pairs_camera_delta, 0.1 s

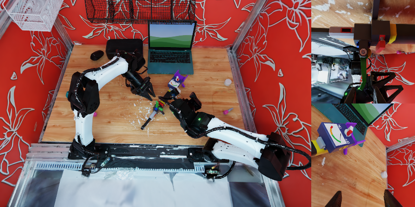R 164 -30 817, 19 -61 77, 70 -47 -54, 56. L -20 -33 825, 64 70 32, 58 -72 39, 26. Camera 869, 1 -46 -89

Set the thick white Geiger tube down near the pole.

R: position x=+27 y=-14 z=+17 rotation rx=-2.0 ry=-3.8 rz=+4.6 grip=+1 | L: position x=-3 y=-1 z=+0 rotation rx=-0.1 ry=-0.5 rz=+0.1 grip=+1
